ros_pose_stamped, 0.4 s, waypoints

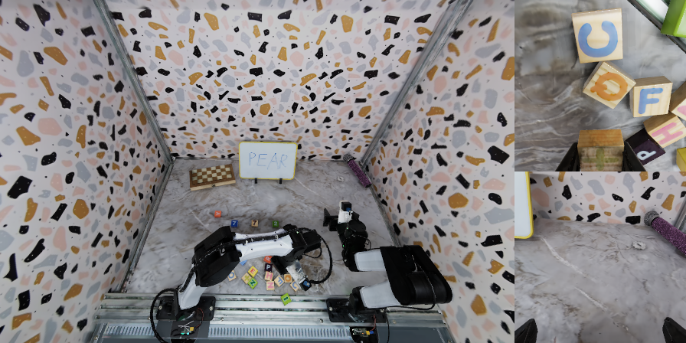R 356 -296 99, 97 -2 -25, 0 -100 8, 94. L 138 -51 48, 0 1 -100, -59 81 0, 29. Camera -106 64 883, 66 -1 -75, 1 -100 2
right_pose: {position: {x: 0.3565, y: -0.2958, z: 0.0986}, orientation: {x: 0.791, y: 0.024, z: 0.610, w: 0.033}}
right_gripper: {position: 0.0936}
left_pose: {position: {x: 0.1383, y: -0.0510, z: 0.0480}, orientation: {x: -0.310, y: 0.951, z: 0.003, w: 0.000}}
left_gripper: {position: 0.0286}

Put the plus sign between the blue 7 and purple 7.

right_pose: {position: {x: 0.3565, y: -0.2958, z: 0.0989}, orientation: {x: 0.791, y: 0.024, z: 0.610, w: 0.033}}
left_pose: {position: {x: 0.2146, y: 0.0169, z: 0.0801}, orientation: {x: -0.484, y: 0.875, z: 0.006, w: -0.001}}
left_gripper: {position: 0.0178}
